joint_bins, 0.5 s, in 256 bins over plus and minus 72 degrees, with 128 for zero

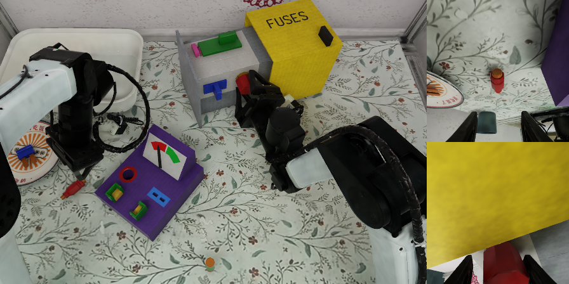R joints 26 129 55 72 9 116, 502 -80 106, 95 31 0, -13 40 -91, 53. L joints -9 118 92 -86 -14 31, 306 291 81, -29 29 -91, -70 -72 -1, 46. Camera 15 5 708, 49 -1 -87, -1 -100 0

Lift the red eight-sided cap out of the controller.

127 128 128 128 128 128 140 131 121 135 126 153 110 126
